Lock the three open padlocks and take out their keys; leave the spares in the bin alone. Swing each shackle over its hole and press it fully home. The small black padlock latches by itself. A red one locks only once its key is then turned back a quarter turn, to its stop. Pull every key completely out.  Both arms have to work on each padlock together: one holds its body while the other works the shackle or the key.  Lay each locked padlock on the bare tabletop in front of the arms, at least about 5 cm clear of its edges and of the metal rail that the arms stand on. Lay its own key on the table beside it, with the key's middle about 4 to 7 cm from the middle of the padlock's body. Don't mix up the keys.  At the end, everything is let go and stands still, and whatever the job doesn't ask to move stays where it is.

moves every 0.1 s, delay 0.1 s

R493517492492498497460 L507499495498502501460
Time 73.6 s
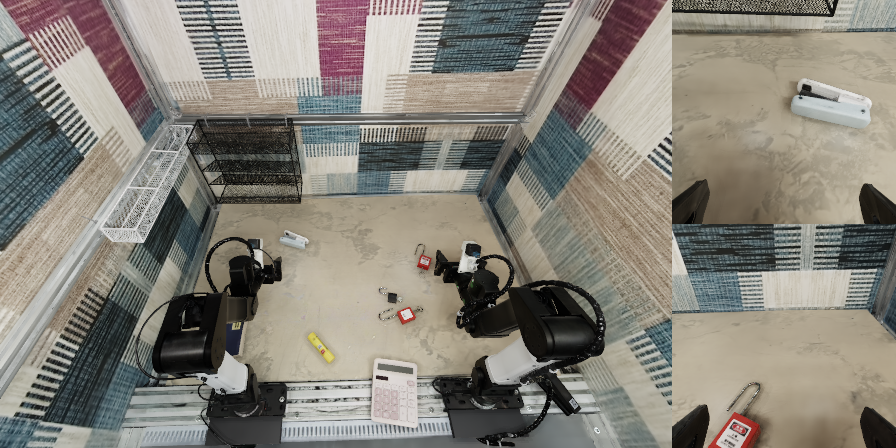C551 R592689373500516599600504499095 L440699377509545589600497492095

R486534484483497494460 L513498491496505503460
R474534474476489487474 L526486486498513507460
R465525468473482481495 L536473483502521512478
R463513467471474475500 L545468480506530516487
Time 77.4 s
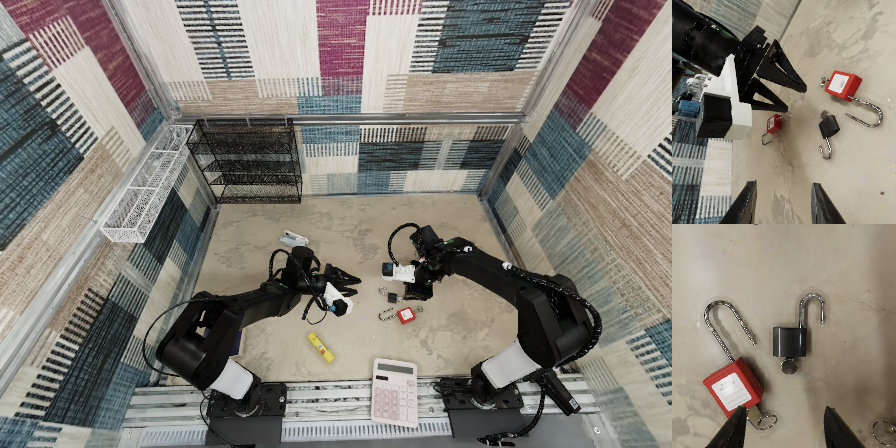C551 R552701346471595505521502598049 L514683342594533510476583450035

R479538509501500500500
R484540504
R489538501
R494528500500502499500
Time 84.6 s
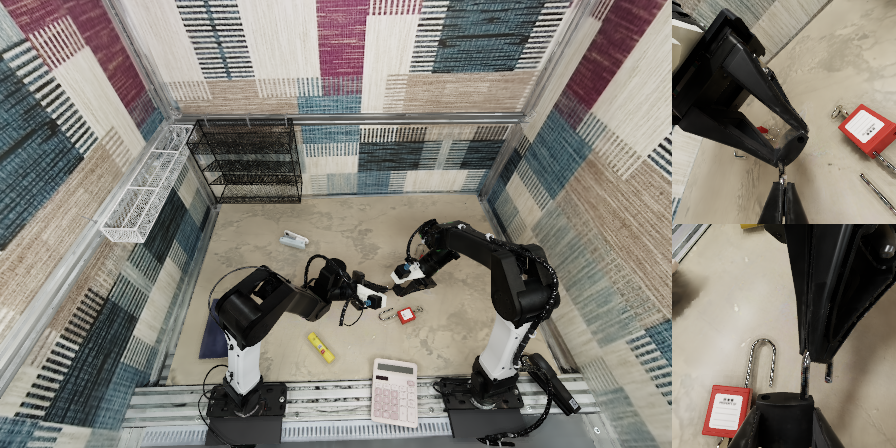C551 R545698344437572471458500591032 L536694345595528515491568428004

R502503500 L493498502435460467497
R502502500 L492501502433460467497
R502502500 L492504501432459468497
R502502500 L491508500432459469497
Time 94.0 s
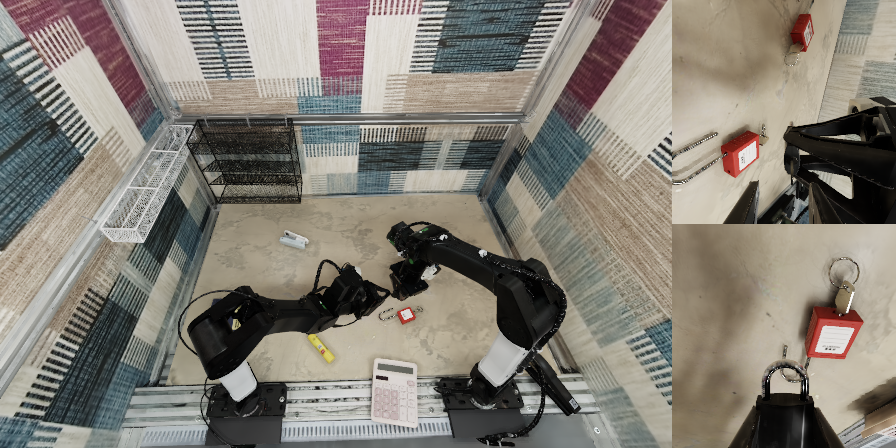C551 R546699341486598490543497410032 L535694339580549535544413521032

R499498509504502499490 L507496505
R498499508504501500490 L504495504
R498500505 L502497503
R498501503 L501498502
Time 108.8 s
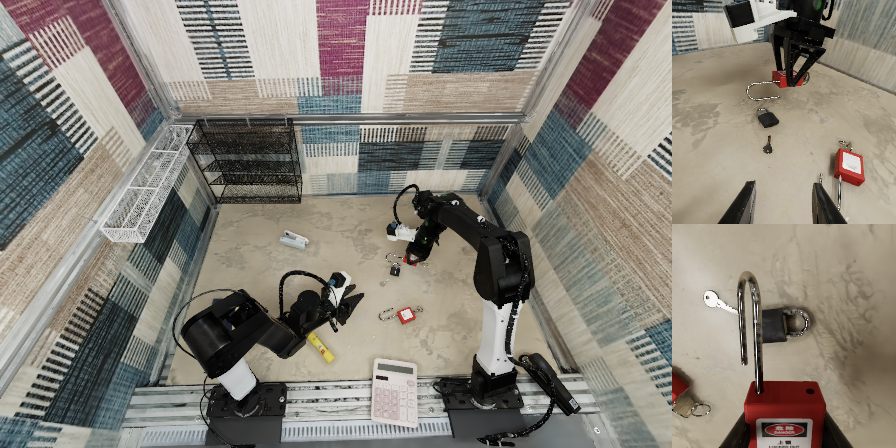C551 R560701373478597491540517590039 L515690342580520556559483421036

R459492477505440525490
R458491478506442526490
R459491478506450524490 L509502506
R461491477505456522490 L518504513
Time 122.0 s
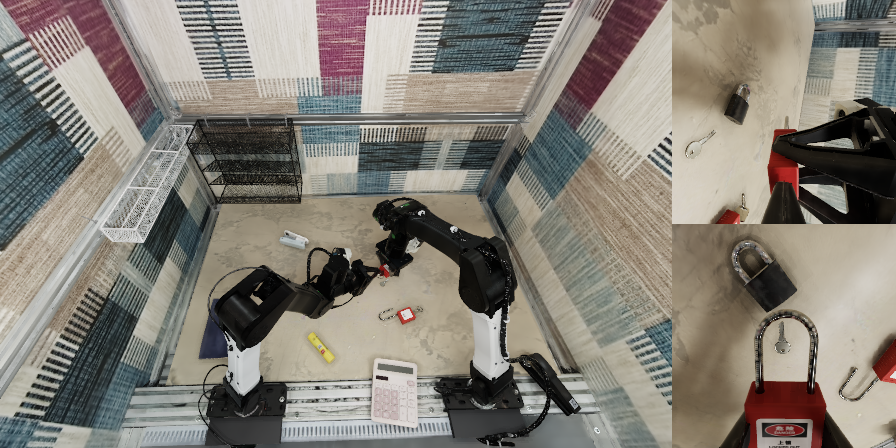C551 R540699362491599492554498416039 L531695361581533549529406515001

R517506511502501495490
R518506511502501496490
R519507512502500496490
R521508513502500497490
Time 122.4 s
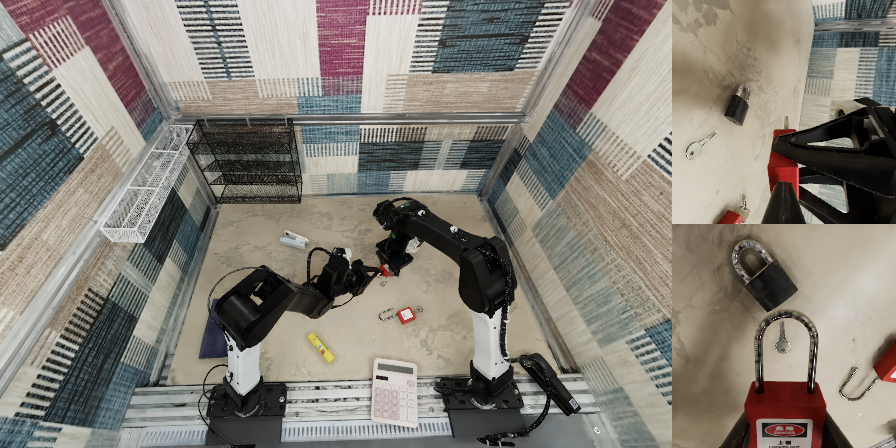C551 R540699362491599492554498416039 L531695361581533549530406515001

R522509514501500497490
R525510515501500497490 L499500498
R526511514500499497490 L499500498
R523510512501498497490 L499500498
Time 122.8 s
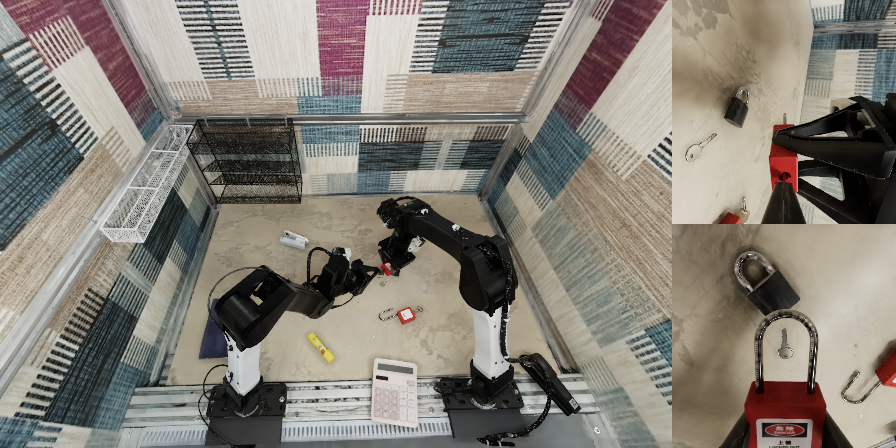C551 R542700364488599491553498415039 L531694362580533550530406514001

R519508509500498498490 L499500498
R513506505500497498490 L499500498
R509506501499497498490
R508505500499497498490
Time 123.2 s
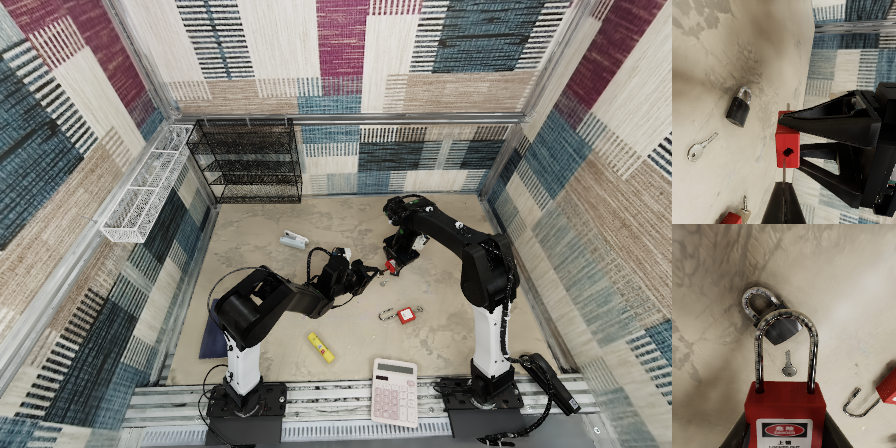C551 R546701368488599492552500415039 L531695361580533550530406514001

R508504500500498498490
R507504500500498498490 L499502499
R508504500 L499502499
R508504499
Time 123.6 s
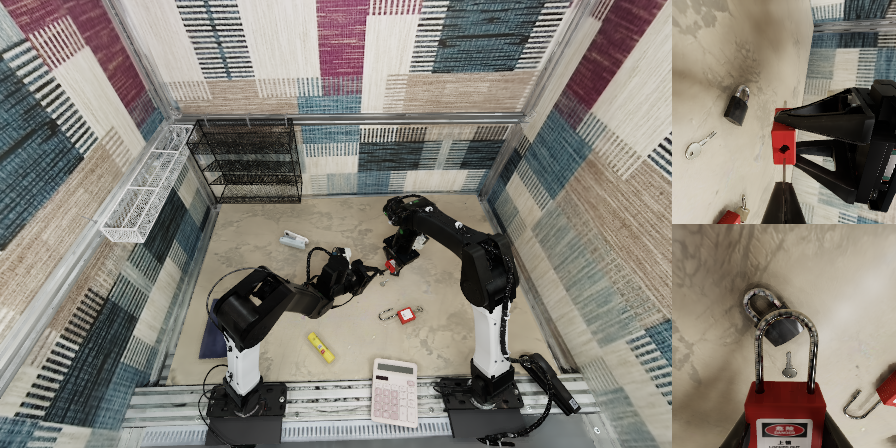C551 R546702368488599492553500415039 L531694361580533549530406514001

R507504499
R504504498
R502502497
R500502498
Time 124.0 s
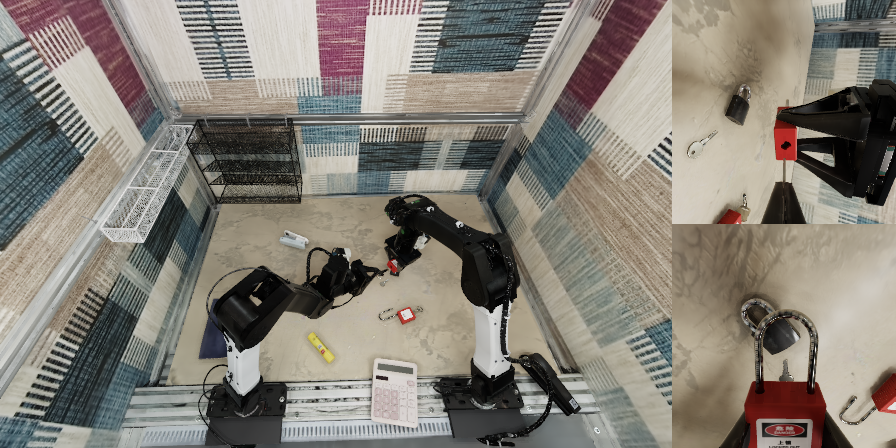C551 R548702368490599493554499416039 L531694361580533549530406514001

hold
hold
hold
R491501502502494499490 L490503502506500505500
R482502506504488497490 L481505504513500512500
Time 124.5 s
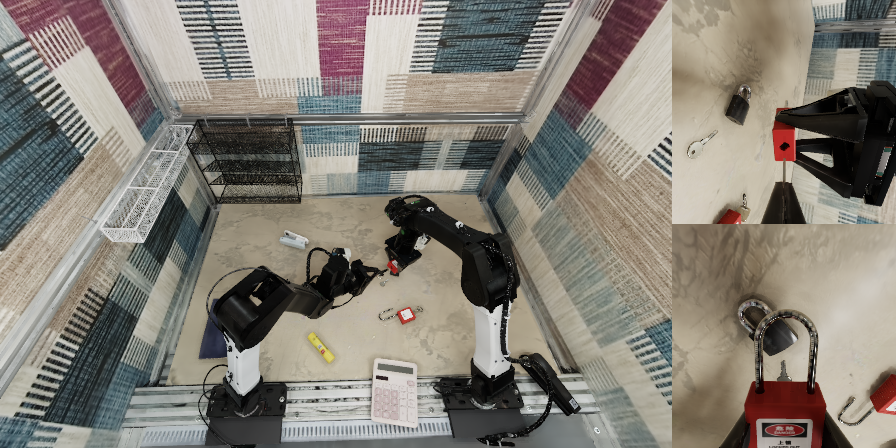C551 R548702368490599492554499416039 L531695361580533549530406514001

R465503511508476495490 L467507506523500522500
R449501515512466494490 L457507510531500529500
R442499516515459494490 L453506512535500535500
R444498516516457493490 L454506513537501539500
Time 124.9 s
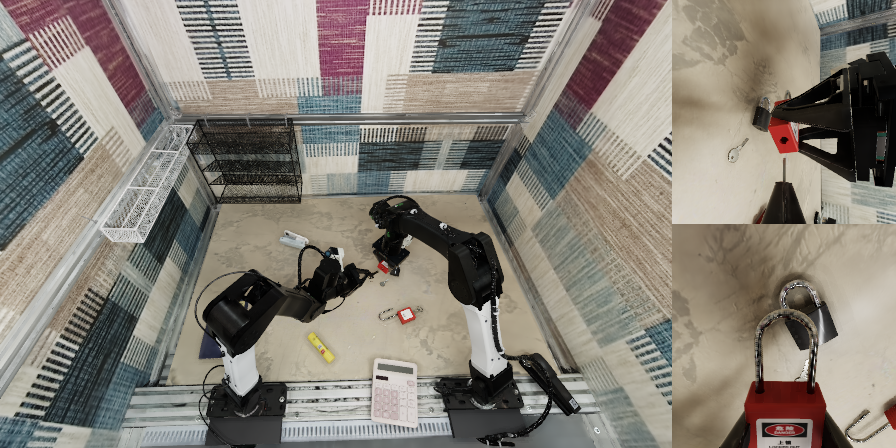C551 R541705370496600495568499427039 L523696360577537553543410500001

R448499519516459493490 L459508512535501539500
R450501522517462494490 L461511512532501539500
R459509519515468495490 L468519511526501534500
R467516516513473496490 L475523510521501530500
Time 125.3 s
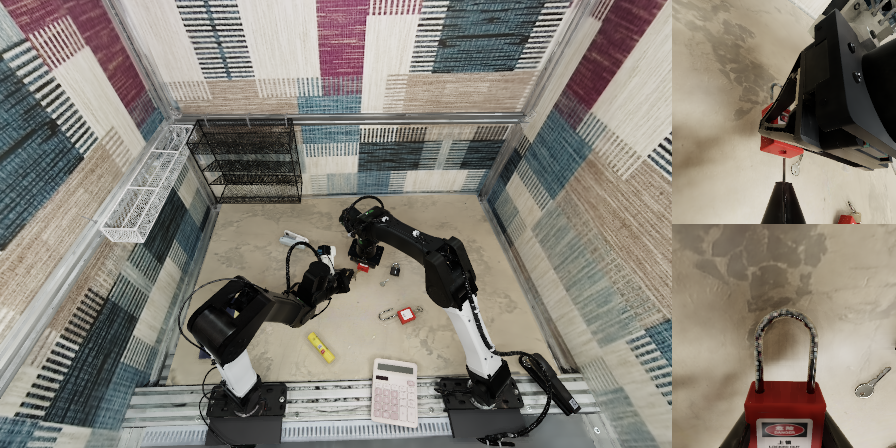C551 R522708373502600508594501466039 L510698362563542565572437471001

R480520512509481497490 L484527508515501522500
R488523510507487498490 L490531507511500516500
R494519507505493499490 L493530505506499511500
R495516504504496499490 L495524505505499507500
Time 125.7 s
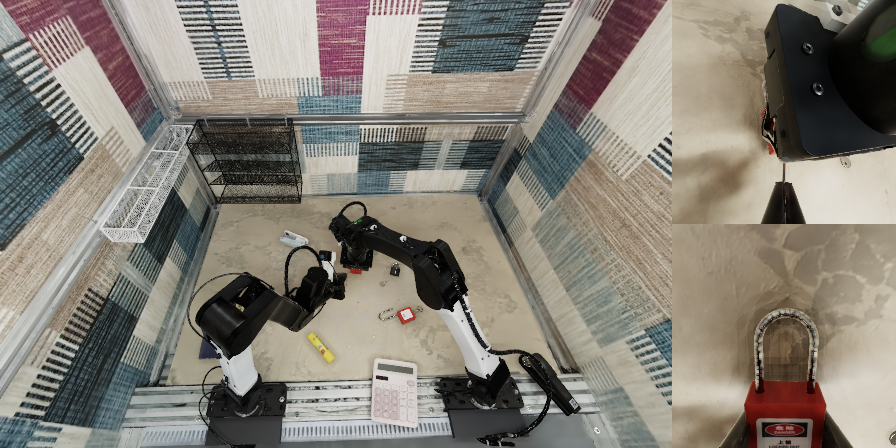C551 R517716375504599514599498484039 L505707363556547568582457462001

R493508505504497500490 L497510506505499504500
R493503505504498501490 L498505506505499502500
R493502504503499501490 L498503505503499502500
R494502502 L498504505503498502500
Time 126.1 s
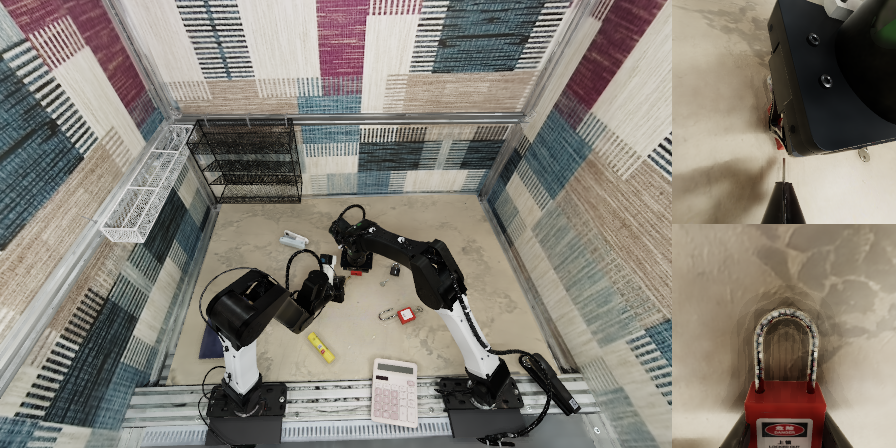C551 R517718376505599516599498486039 L505710363555547569583460461001

R494502502 L498506504502498502500
R495502501 L498505504502498502500
R495502501 L497505503
R496502500 L499502503
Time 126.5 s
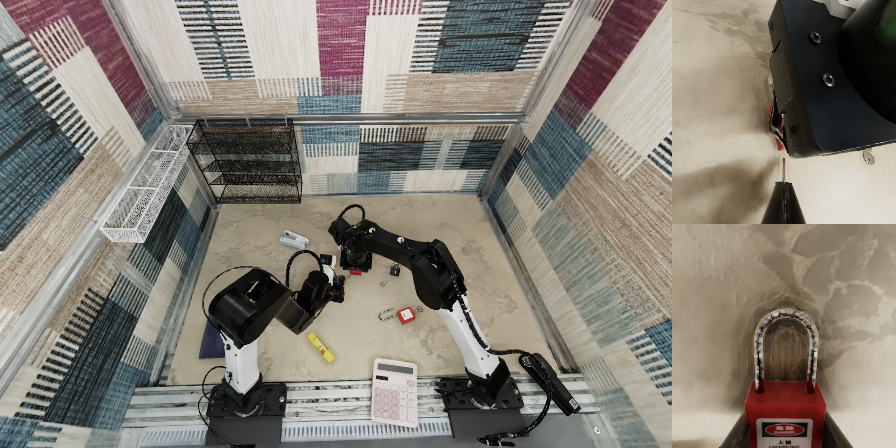C551 R516718376504598517599498486039 L504711364554546570584461461001

R497502500 L500500502
R498502500
R498502500
R498502500
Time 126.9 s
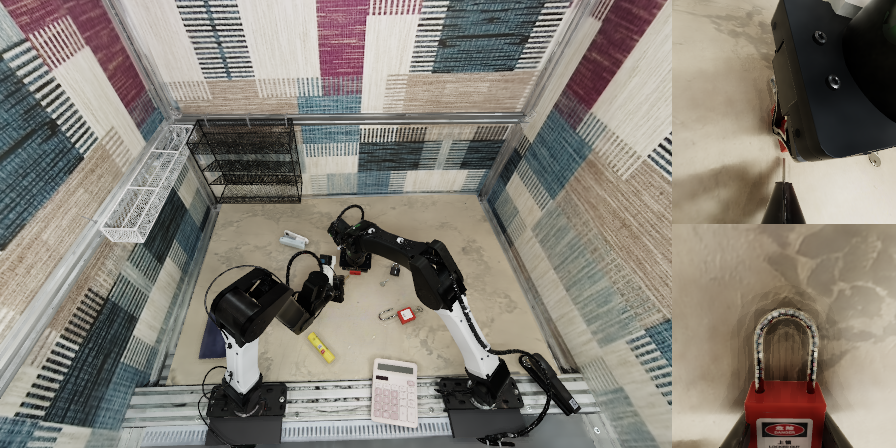C551 R516718376504598518599498487039 L504711364553546571584462462001

R499502500
R499501499
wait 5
R500500499500500500514 L500500500499500500540
R500499499499500500514 L500500500499500500540
R502499497499500499512 L499499497499501501526
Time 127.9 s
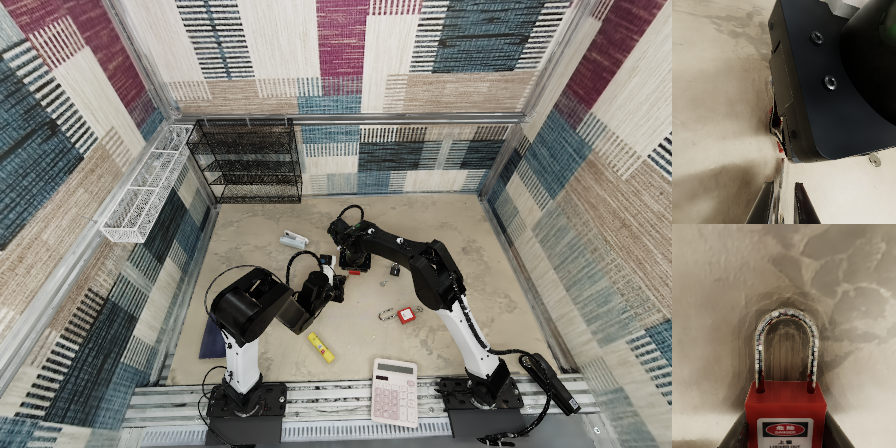C551 R515719377504598518599498487045 L504711364553546571584462462027

R504496496498500499500 L497498495498501501500
R505487495497498498500 L494495489497501502500
R506478494497497498500 L491490483496502503500
R507458492497490498510 L491470471501508503500
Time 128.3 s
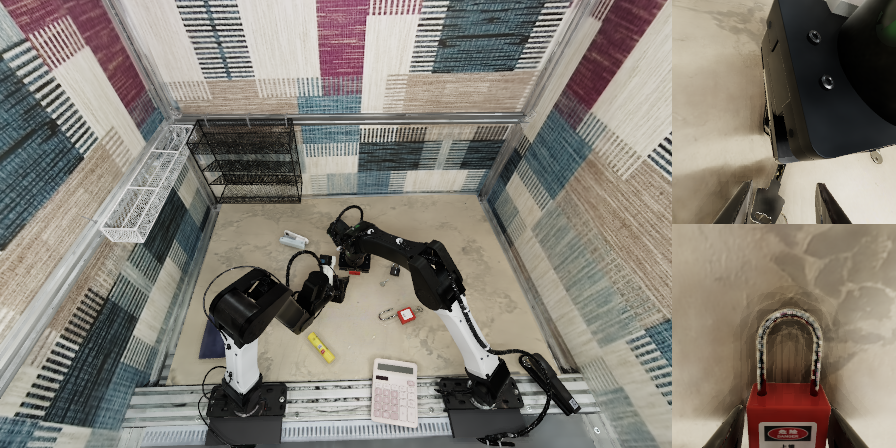C551 R516719376504598518599498487052 L503711364552547571585463462040

R507438493499482500510 L491456461505513504500
R517437484498469500506 L503456452511524507500
R529439474497458500500 L515464448515533510500
R539447467496450499500 L525484445518540513500
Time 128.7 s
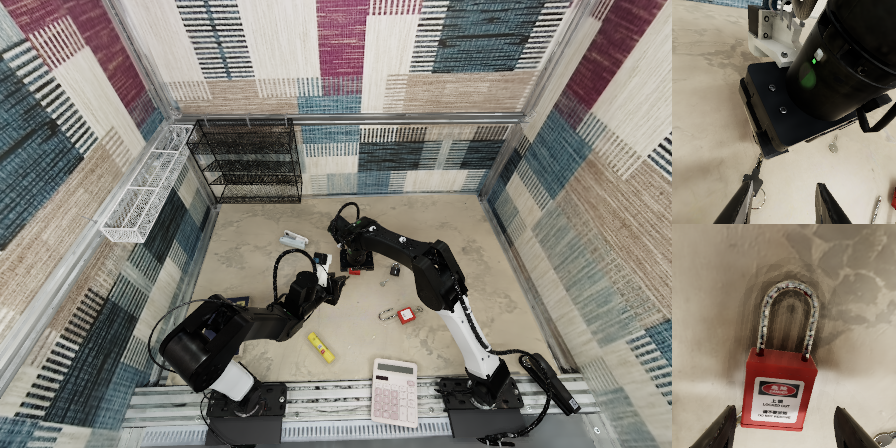C551 R517714373505599514600495501061 L501695357558541571581466453040

R541458467495445499500 L528497442520543516500
R539469472496442501500 L529499444523542514500
R536475474496440503500 L531493445525542511500
R533476474497438505500 L530489449524537507500
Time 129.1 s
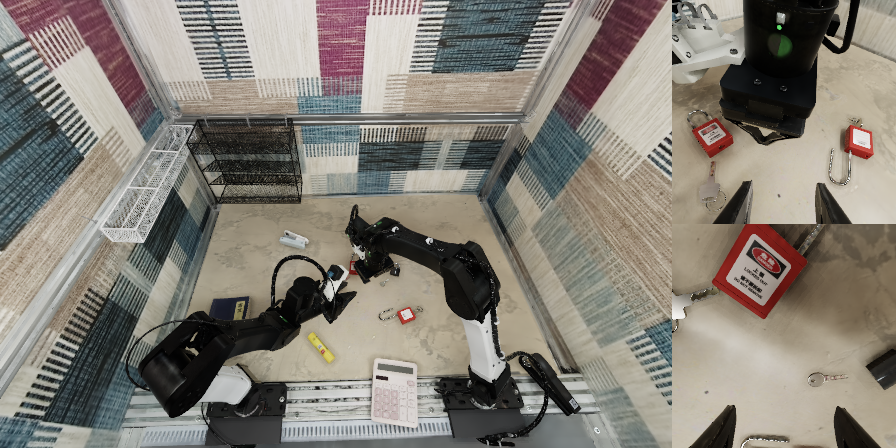C551 R530706360503600505583495555062 L510689341579536550556490418040

R530474475498437507500 L528487452522533504500
R530475474500437509500 L522488461517525501500
R531478473500438510500 L516488469513518500500
R533482471501440511500 L509489480508511499500
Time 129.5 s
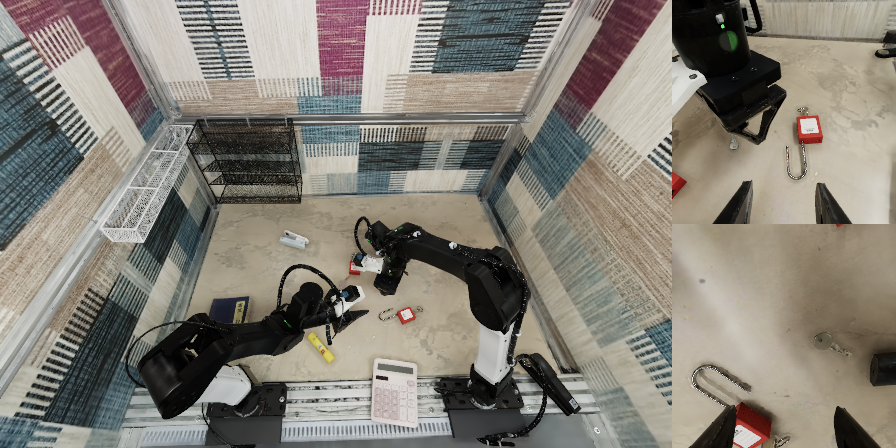C551 R540705351498600498539502592062 L518687329589533530529509405040

R534486470502442512500 L505490488505507498500
R533489469502449512500 L502492493503504498500
R532491469503456511500 L501494494502503498500
R524492476503468510500 L501494495502503498500
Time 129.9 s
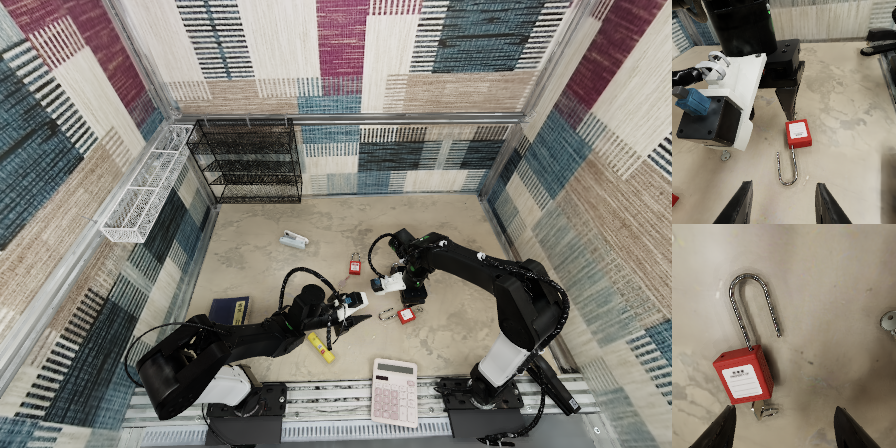C551 R551705341492599493488506599062 L520686327591532527524513404040

R518492481502477508500 L501494495501503498500
R509490489502486506500 L501494495501502498500
R504489494501492505500 L500495496
R502488496501496504500 L500498497
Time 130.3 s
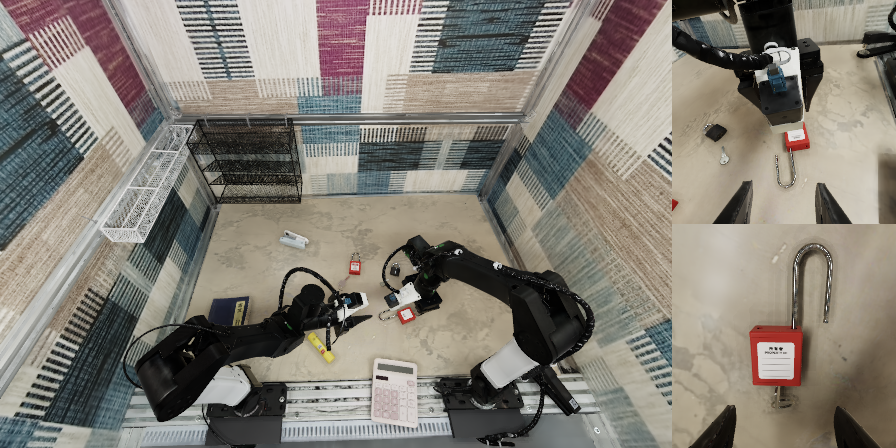C551 R556706336488599492467503594062 L520685326591531526523514404040

R502487496500498504500
R503487496500499504500 L499503499
R503488496500500503500 L499504499
R503489495 L499503499
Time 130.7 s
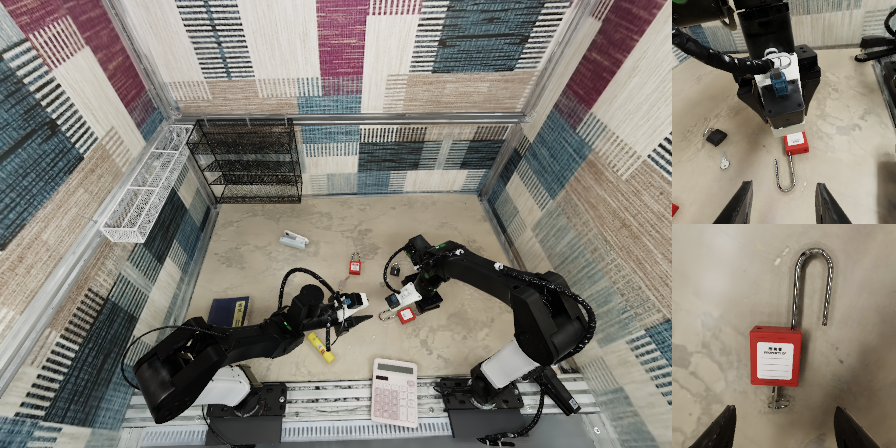C551 R556705336486599493463501593062 L520684325592530526522515404040

R502493494 L499503500
R502497495
R501499498
hold
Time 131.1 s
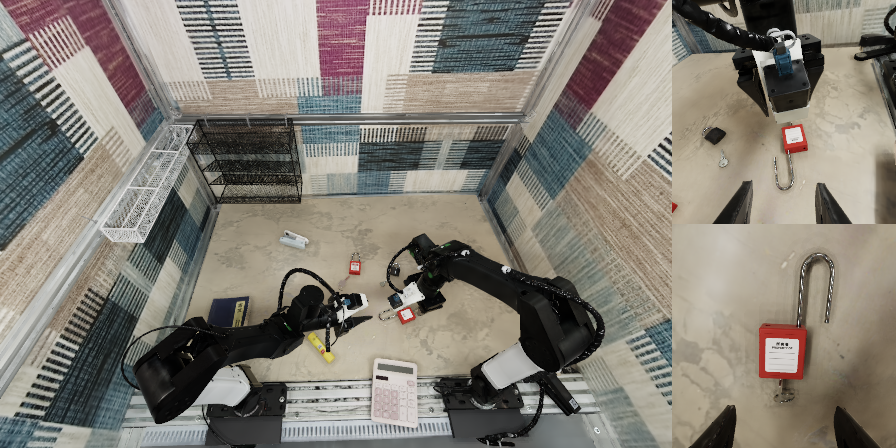C551 R556703335485599493463501593062 L520684325592530525522515404040

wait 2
R500500502
R500500502
R500500502
R499500502
R499500502
hold
R494507503502502501500
R490514504503503502500
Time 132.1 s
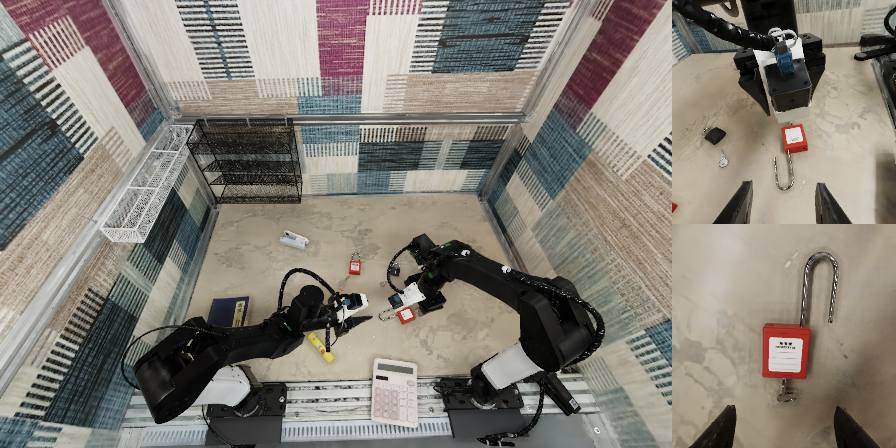C551 R557703335485599492463502593062 L520684325592530525522515404040

R487525499502503501500
R487535492
R489537489
R493535492498501499500
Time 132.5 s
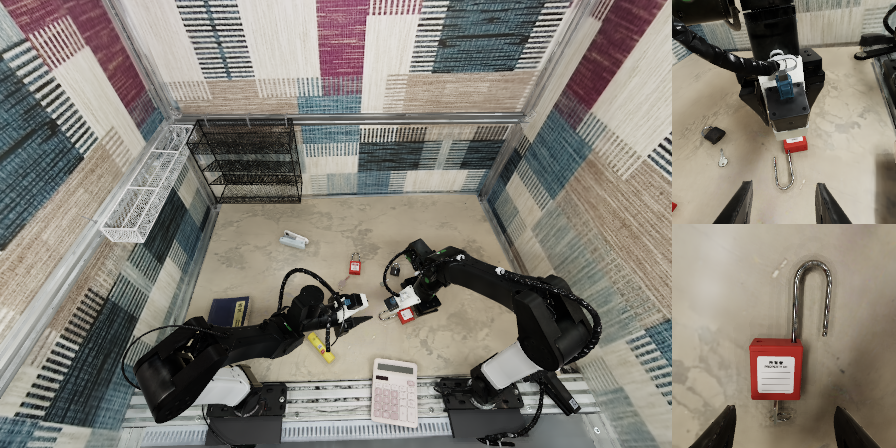C551 R554709335484599495465499594062 L520685325592530525522514403040

R495526496
R496521497
R496514497
R498511496
